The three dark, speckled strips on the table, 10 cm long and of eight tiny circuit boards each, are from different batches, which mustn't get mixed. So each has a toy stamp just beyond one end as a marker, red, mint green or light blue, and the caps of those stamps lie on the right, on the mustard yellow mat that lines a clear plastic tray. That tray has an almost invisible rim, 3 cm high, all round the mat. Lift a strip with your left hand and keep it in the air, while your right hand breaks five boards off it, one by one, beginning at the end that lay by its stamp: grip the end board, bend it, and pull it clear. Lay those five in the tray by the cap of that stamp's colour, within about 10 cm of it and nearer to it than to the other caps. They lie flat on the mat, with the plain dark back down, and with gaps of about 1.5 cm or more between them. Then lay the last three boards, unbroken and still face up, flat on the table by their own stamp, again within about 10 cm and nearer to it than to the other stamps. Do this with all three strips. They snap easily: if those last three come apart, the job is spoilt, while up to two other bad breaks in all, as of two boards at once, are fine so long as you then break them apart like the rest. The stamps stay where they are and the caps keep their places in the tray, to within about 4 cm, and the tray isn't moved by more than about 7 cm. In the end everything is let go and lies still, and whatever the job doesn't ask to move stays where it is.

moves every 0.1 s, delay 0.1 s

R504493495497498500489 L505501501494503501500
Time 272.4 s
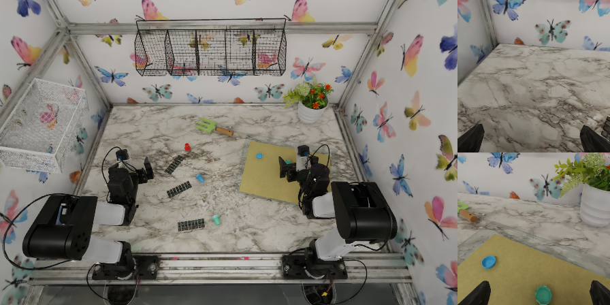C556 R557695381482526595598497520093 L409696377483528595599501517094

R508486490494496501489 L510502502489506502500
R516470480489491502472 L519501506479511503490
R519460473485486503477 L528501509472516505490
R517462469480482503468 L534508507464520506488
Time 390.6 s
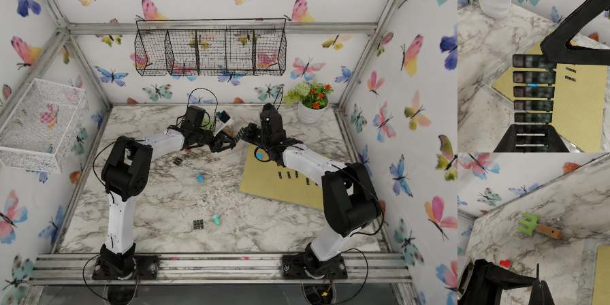C556 R513678400457553573581559505001 L503694394588546513528474408031

R500501500489513520500
R500501500484519528500
R499501500481522533500
R504492508489522529500
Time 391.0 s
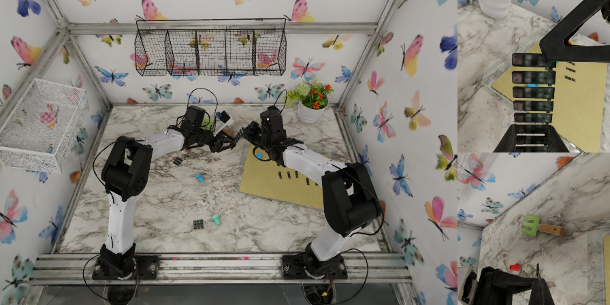C556 R513678400457552574569572489001 L503694394588547513528473408031

R509485514497522523500 L500499502
R522491517502521516500 L500498501
R532499517504520512500 L500498501
R540525507495517509500 L500498501
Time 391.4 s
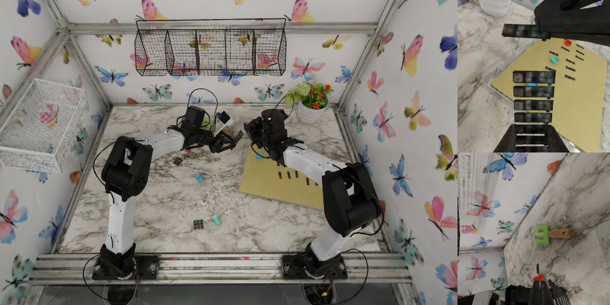C556 R516675403461547579546584473001 L502694394587547513528473408031

R545551496486514507500 L500498501
R543565487479511506500 L500498501
R538573482476508506500
R530574481476505505500
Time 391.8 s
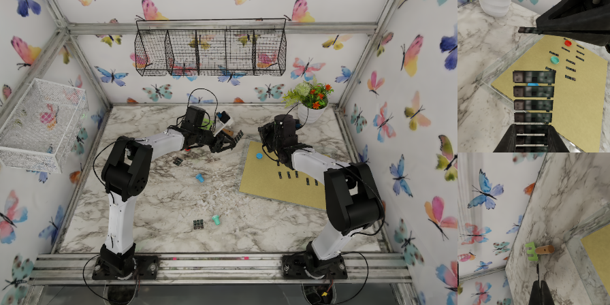C556 R531685404471552580533584457001 L503694394587547513528473408031

R524577479476503504500
R515570480481501503500
R508561483486500502500
R503547487491499501500
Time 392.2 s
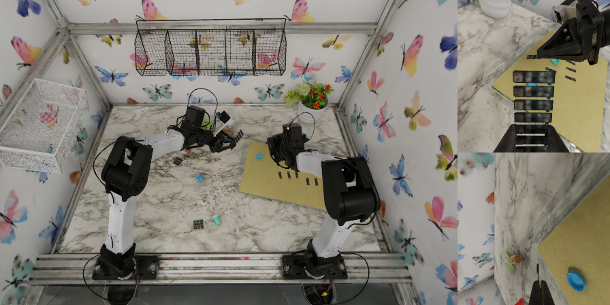C556 R539703400472565571526576440001 L503694394587547513528474408031

R500534492495499500500
R500522494
R501516495
R501516493
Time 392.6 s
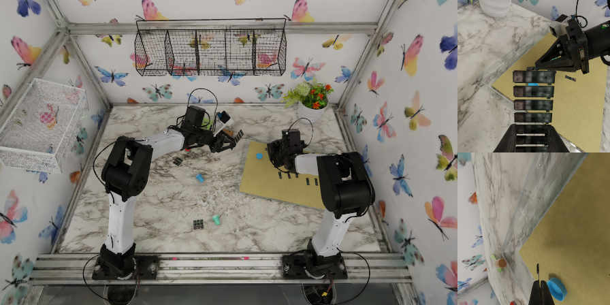C556 R539709399471567568525574438001 L503694394587547513528474408031

R502517492497499499500
R502518491496499498500
R502519491496499498500
R502517492496499498500
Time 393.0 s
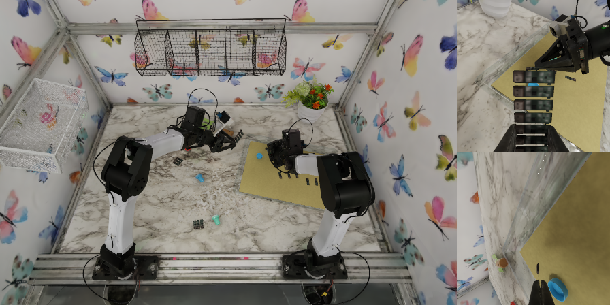C556 R539710399470567568525574438001 L503694394587547513528474408031

R501511495
R501503499
hold
hold
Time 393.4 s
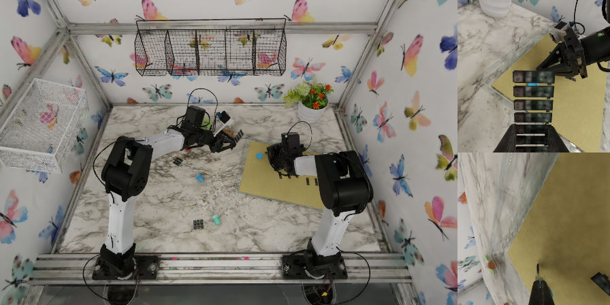C556 R540714397471569566526572436001 L503694394587547513528474408031

hold
hold
hold
R500499500500500500514
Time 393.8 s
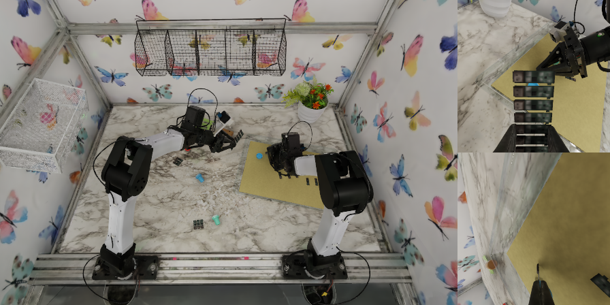C556 R540714397471569566526572436001 L503694394587547513528474408031

R500498499500501500512
R502491491502499499512
R503484484503497498500
R492469483509489491509
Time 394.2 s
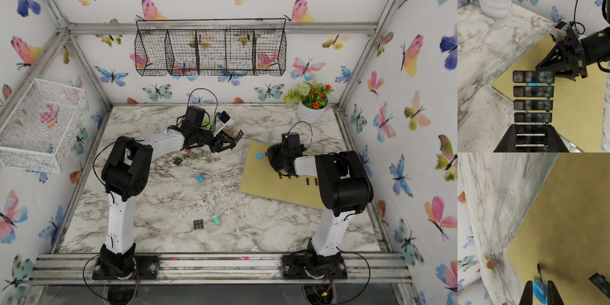C556 R540714396471570566527572436014 L503694394587547513528474408031

R481454489516482484508
R469443495522475478512
R462442495524472475508
R462440497526472473512
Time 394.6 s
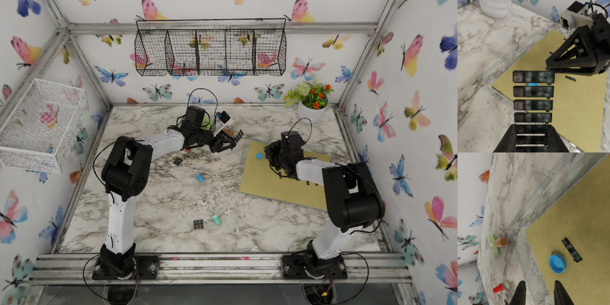C556 R534702393467564570547575454028 L503694394587547513528474408031

R464434500528472473509
R465431500529473473512
R465430499529474474508
R469437497526477476508
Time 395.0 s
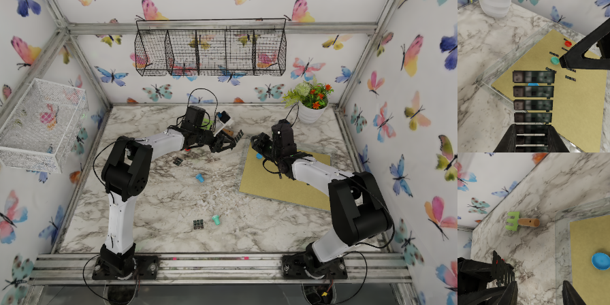C556 R522685393460554574574567491044 L503694394587547513528474408031

R473444496524480479505
R478469505516487485500
R480489515509493491500
R484502524505497496500
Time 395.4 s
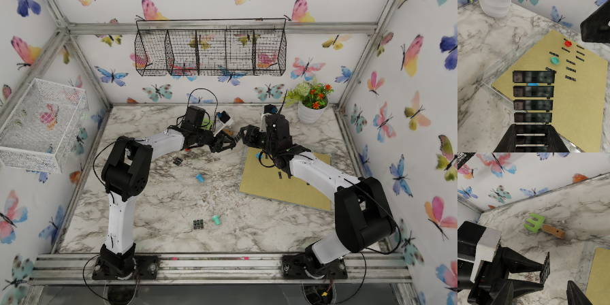C556 R513671393454547575584552519050 L503694394587547513528474408031

R486509529504499498500
R495516516500501498500
R502517504497503498500
R503507499498503499500
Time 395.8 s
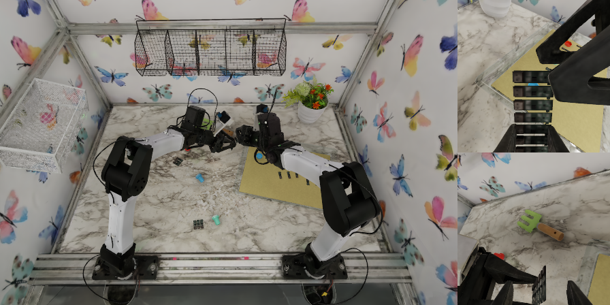C556 R510680399455551573586548520050 L503694394587547513528474408031

R502503498
R501503498
R501503498
R501503498
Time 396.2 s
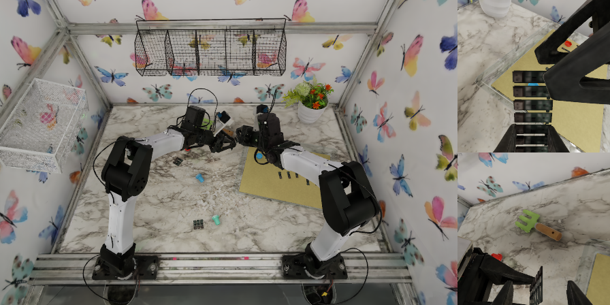C556 R511680399456552573586547519050 L503694394587547513528474408031

R501503498
R500503498
R500502498
hold
hold
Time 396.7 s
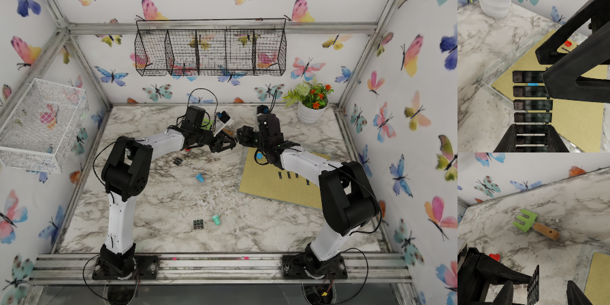C556 R511681399457552574587547517050 L503694394587547513528474408031

hold
hold
hold
R499499499495505508476
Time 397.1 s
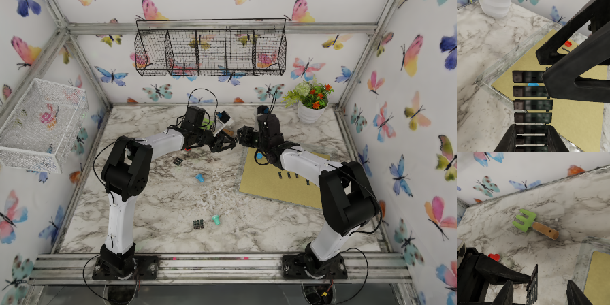C556 R512681399458553574587547516050 L503694394587547513528474408031

R497500499490510516476
R497500499491509515475
R497499499494506510488
R497499500497502505494
